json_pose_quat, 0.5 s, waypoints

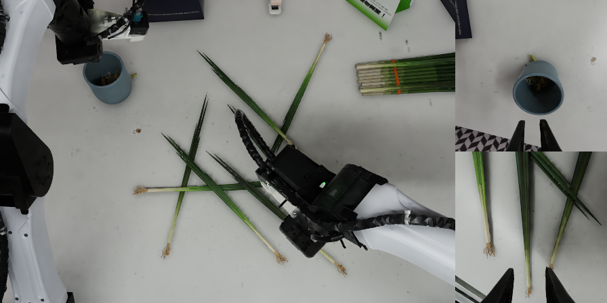R 191 -78 62, 9 9 -99, 73 -68 0, 29. L 471 295 132, 14 0 -99, -97 -19 -13, 18. Camera 12 -1 876, 35 7 -93, 4 -100 -6
{"right": {"position": [0.191, -0.078, 0.062], "rotation": [0.025, -0.915, -0.399, -0.060], "gripper": 0.029}, "left": {"position": [0.471, 0.295, 0.132], "rotation": [0.042, -0.770, 0.635, -0.053], "gripper": 0.018}}

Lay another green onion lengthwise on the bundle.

{"right": {"position": [0.189, -0.074, 0.061], "rotation": [0.032, -0.910, -0.410, -0.060]}, "left": {"rotation": [0.042, -0.770, 0.635, -0.051]}}
